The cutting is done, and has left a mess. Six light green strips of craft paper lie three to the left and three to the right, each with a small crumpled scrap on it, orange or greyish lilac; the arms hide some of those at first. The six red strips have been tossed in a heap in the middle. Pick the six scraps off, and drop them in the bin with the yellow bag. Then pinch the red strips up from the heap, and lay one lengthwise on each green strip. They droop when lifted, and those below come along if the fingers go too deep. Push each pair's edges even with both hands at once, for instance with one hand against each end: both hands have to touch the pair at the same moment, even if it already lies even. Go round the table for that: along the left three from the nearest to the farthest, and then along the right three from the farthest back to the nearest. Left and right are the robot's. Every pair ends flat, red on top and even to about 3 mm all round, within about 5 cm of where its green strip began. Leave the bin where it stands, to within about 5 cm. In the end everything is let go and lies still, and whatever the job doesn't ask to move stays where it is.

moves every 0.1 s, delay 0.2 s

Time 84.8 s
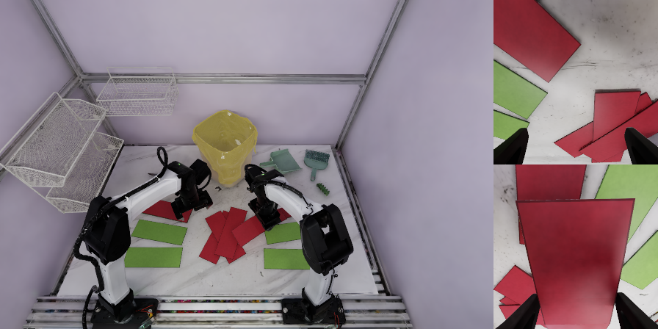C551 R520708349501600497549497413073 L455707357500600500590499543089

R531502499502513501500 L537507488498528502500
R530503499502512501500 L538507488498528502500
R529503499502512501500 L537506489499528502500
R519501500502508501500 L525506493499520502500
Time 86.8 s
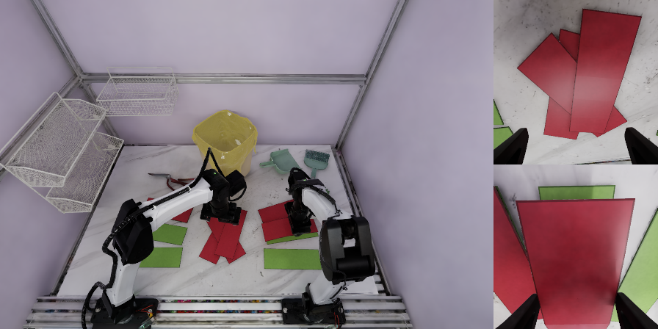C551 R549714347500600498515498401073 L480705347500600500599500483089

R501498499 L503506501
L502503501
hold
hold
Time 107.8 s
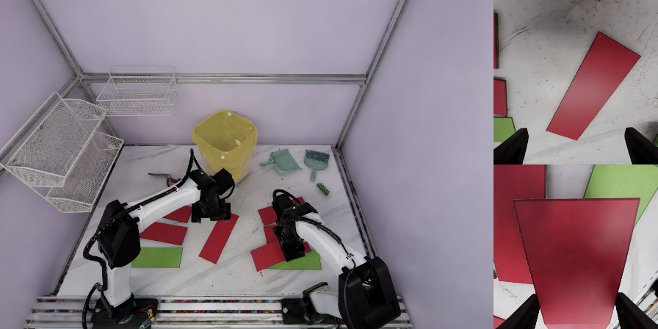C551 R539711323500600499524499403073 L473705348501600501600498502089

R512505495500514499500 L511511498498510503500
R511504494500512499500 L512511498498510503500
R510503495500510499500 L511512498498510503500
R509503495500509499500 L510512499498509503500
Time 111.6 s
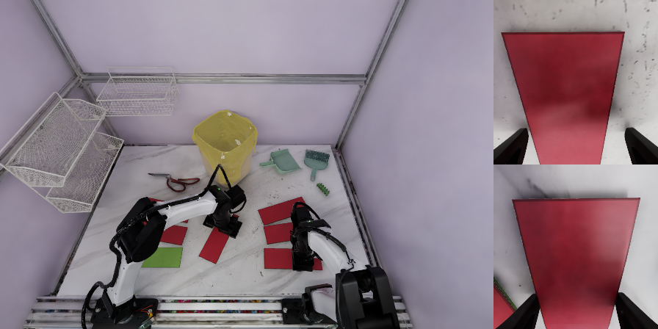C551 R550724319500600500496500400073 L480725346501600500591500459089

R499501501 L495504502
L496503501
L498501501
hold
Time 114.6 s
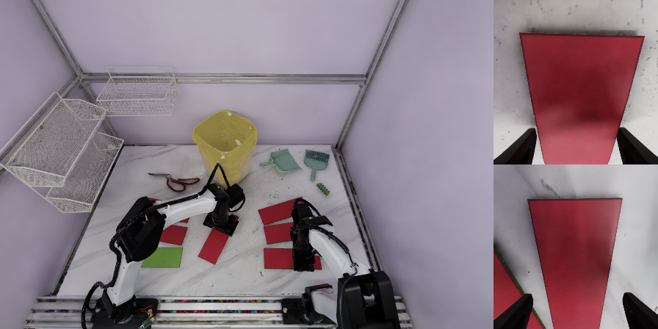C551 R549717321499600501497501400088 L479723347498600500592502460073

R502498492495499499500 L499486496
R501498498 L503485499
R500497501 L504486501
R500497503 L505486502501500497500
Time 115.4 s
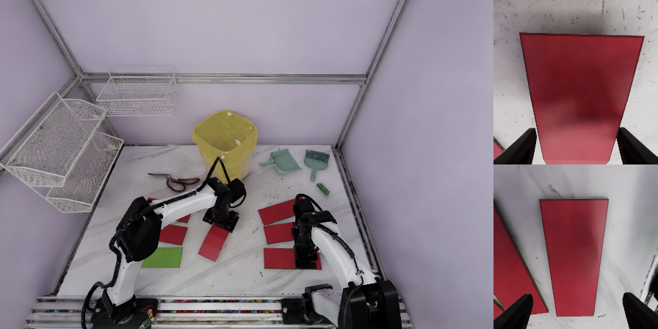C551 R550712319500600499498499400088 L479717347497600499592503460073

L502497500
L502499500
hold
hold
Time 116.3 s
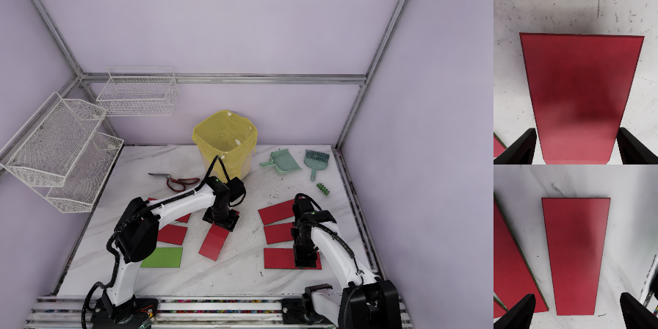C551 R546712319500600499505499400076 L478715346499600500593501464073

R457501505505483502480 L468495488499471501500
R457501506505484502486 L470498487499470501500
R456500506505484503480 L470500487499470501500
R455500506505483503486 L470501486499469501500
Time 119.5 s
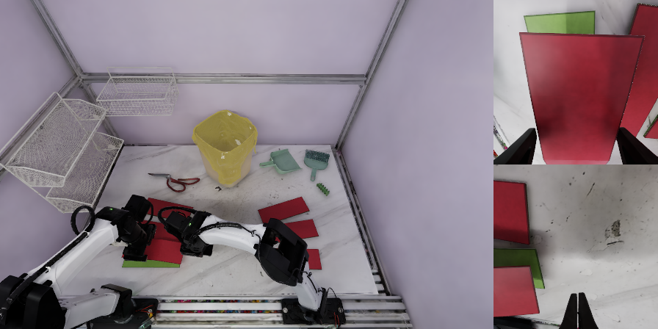C551 R457714322483598508598517495000 L414711324501600503507496600073

R489502495500495502500 L495511491495495501500
R493502494500496501500 L497510492495496501500
R493501494500497502500 L498510492495497501500
R493501495500497502500 L498510492495498501500
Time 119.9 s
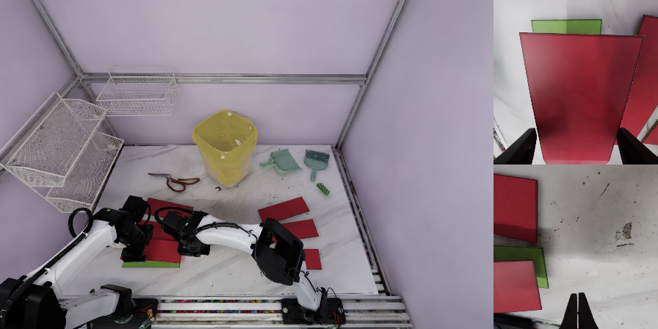C551 R455714322483598508598517499000 L413711323501600503503497600073

R493501495 L498510492495498501500
R493501495 L498509493496498501500
R493501496 L499506496497499501500
R495501498 L499504498
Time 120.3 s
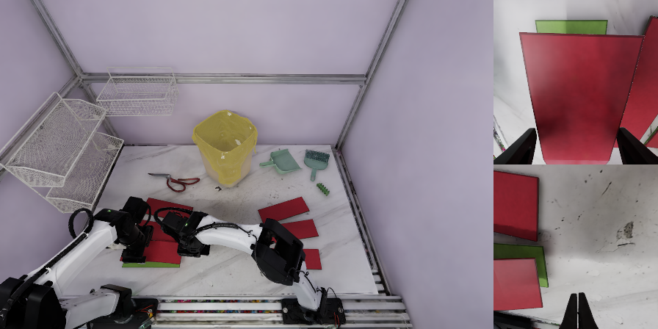C551 R455714322483598507598517500000 L413713322501600501502499600073

R497501500
R498501501
hold
hold
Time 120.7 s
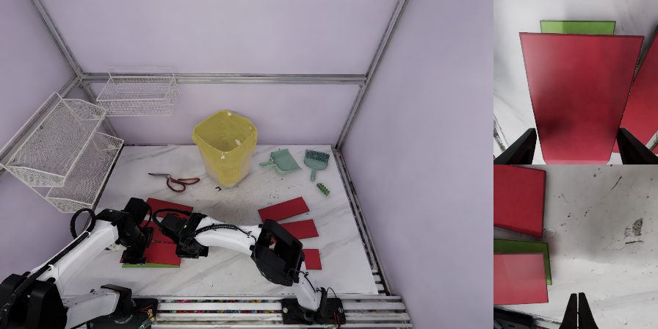C551 R454714321481598507598519502000 L412714322500600499501501600073

hold
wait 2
L496508500
L493515500500499500500
L492517500
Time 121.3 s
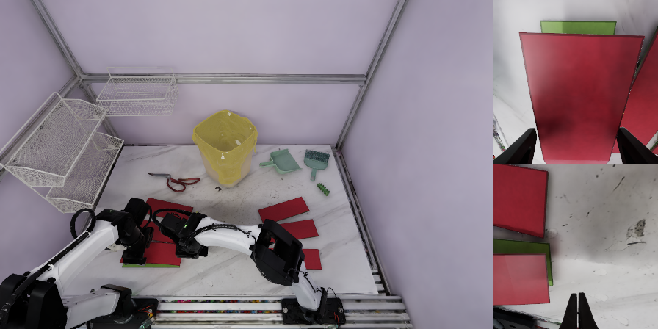C551 R453714321481598507598519502000 L412714322500600499501501600073

L495515503
L498512506
L499511506502502500500
L499510505
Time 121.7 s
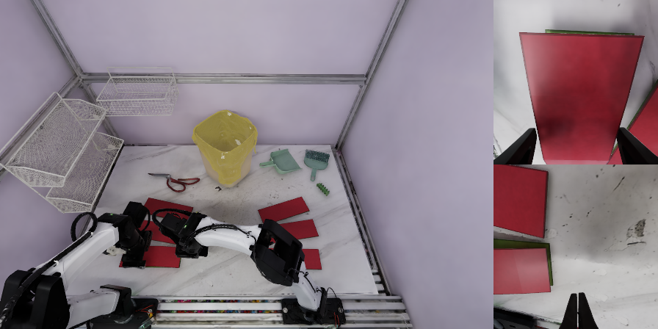C551 R453714321481598507598519502000 L410720320500600498498502600073

L499509505
L499509504
L499509504
L499507503
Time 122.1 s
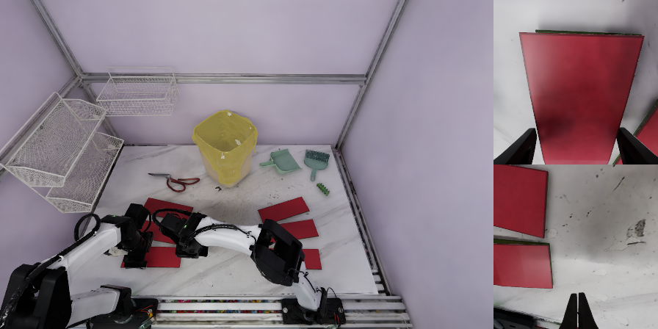C551 R453714321481598507598519502000 L410723321500600498498502600073

L499503504
L499501503
L499500503
hold
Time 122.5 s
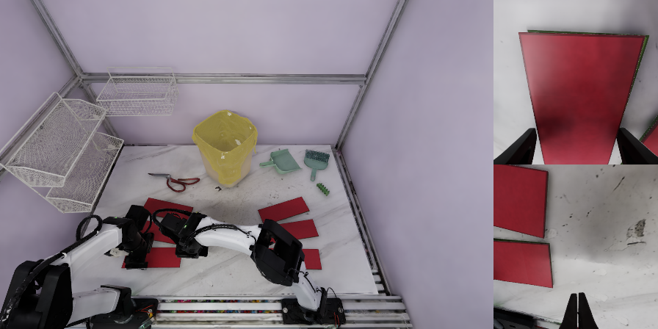C551 R453714321481598507598519502000 L410725321500600498498502600073

hold
hold
L500500500500501500517
L500500500500500500517
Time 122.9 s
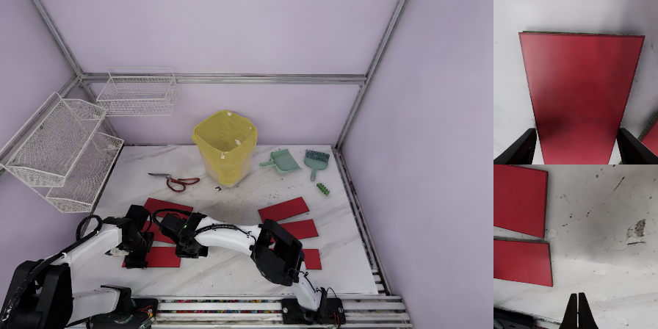C551 R453714321481598507598519502000 L410725321500600499498501600073

L500500500500500500511
hold
hold
hold
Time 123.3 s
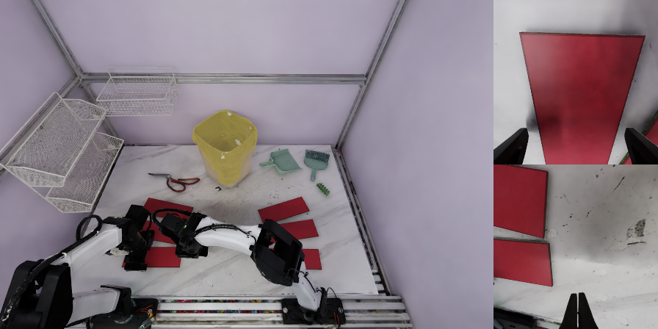C551 R453714321481598507598519502000 L410725322500600499499501600089

L500498500
L500497500
L500472500
L500448500
L500450502
L500468498
L499491487496500501500
L500498488495500501500
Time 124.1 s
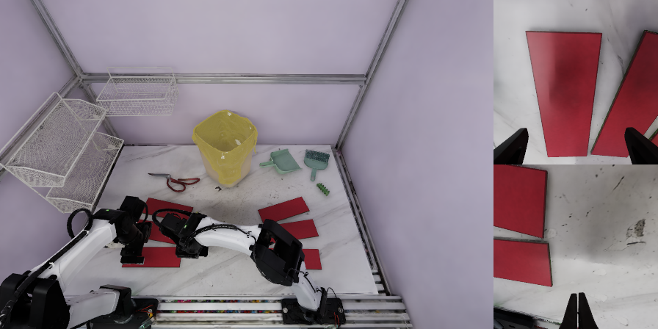C551 R453714321481598507598519502000 L410714325501600503499497600089

L500498493
L500498496
L500498498
L501498500
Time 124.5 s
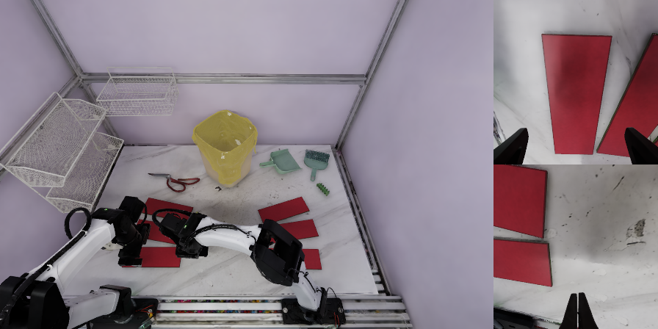C551 R453714321481598507598519502000 L409713322500600499499501600089

L501498501
L501498502
L501498502
L501498502
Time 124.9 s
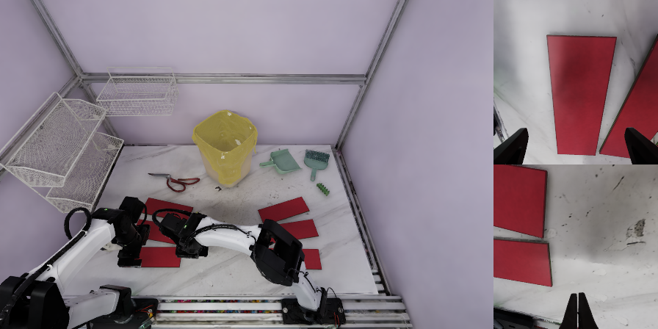C551 R453714321481598507598519502000 L409713321500600498499502600089

L501498502
L500498502
L500499502
hold
hold
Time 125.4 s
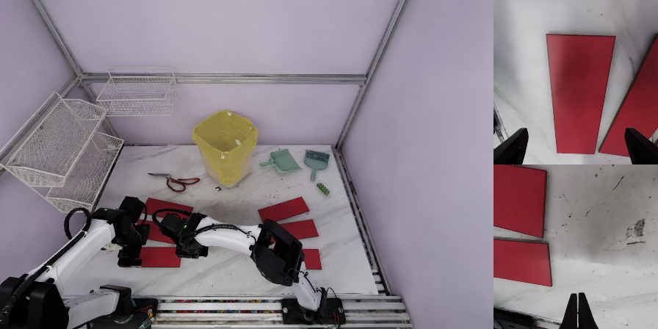C551 R453714321481598507598519502000 L409712321500600498499502600089

hold
R496500500
R491501500
R482503500 L503506500501501493500
R474500500 L506512500502501488500
R470496500 L509516499502502484500
R477493499 L510515498501504487500
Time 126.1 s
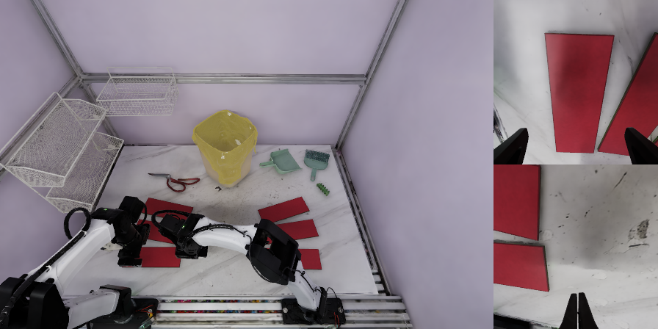C551 R451718321483598506599517502000 L409713322503600500497500600089

R486497499 L510514499501504490500
R493501500 L508514501501504494500
R494504500 L506516498500503496500
R494506500 L504516498499502497500
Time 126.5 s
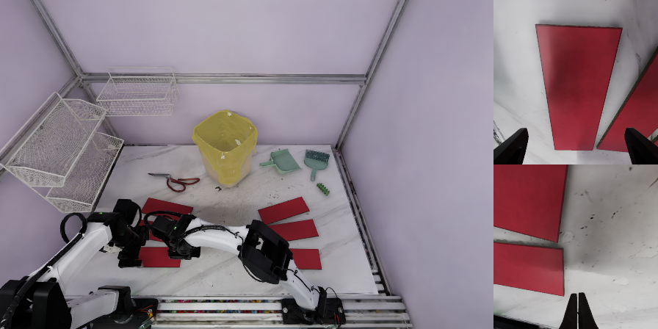C551 R447718321482598506598517503000 L410716322511599501498499600089

R495509500 L504516498499502497500
R495510500 L504516498499502497500
R495510500 L503517497499502497500
R494506500 L503514497499502497500
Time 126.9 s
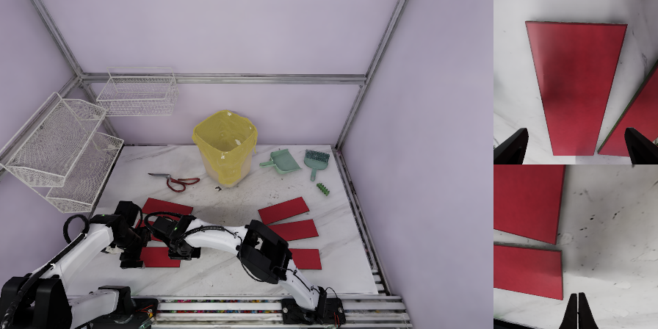C551 R447720321483598506598517503000 L411719322511599501499499600089

R494503500 L503511497499502497500
R493500500 L503508497499501498500
R494500500 L503507496498501498500
R495500500 L503507495498501498500
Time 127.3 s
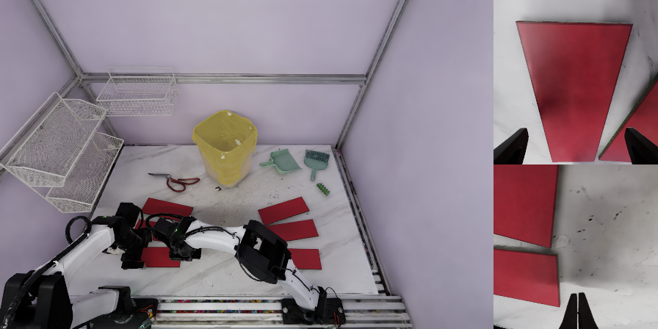C551 R447722321482598506598517503000 L411721323512599502500498600089

R495500500 L503507495498501498500
R496500500 L503506495498501498500
R497500500 L502503497
hold
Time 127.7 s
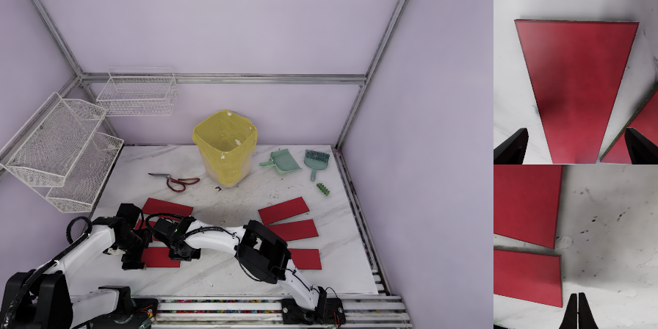C551 R446722321481598507598519502000 L411722322513599501500499600089

hold
hold
hold
R499502500 L500504500
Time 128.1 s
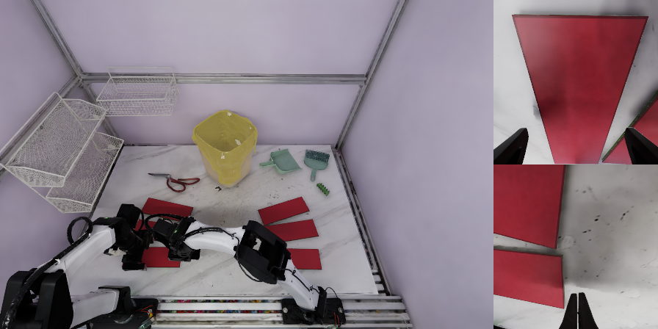C551 R446722321481598507598519502000 L412722322514599500501500600089

R498505500 L500506500
R498508500 L500508500
R498510500 L500508501
R498511500 L500507503
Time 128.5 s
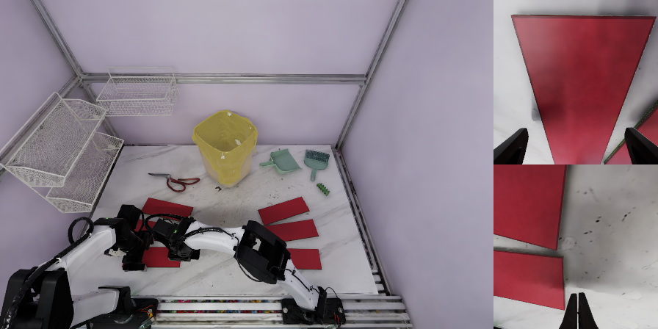C551 R445723321481598507598519502000 L412724321514599500501500600089

R499510500 L500507503
R500507499 L500504503
R501504499 L500502502
R500502499 L500501502
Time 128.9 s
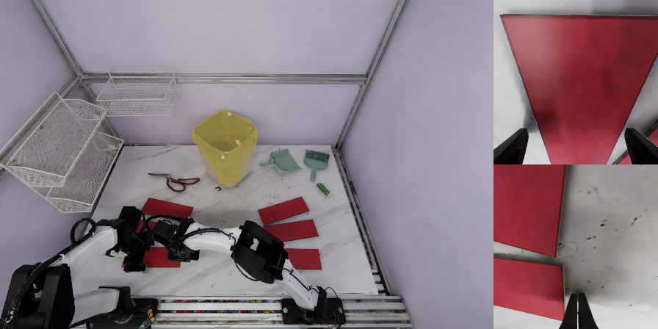C551 R445726321481598507598519502000 L412726321514599499501501600089

hold
R501502499
R501502499
R501501499
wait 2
R499501499 L500501500500500500483
R498500499 L500501501500500500483
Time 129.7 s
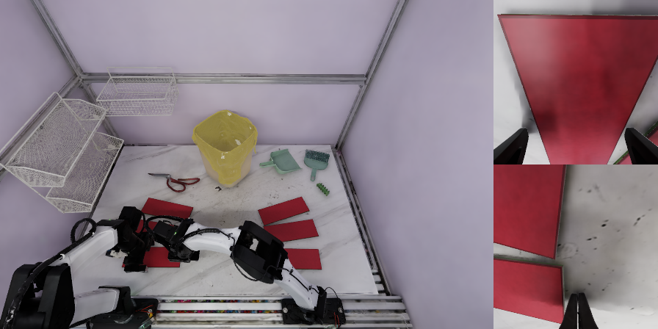C551 R444726321481598507598519502000 L412726321514599499501501600089

R496500500 L500501500500500500490
R495500500
R493500500 L500500500
R492500499 L500498500
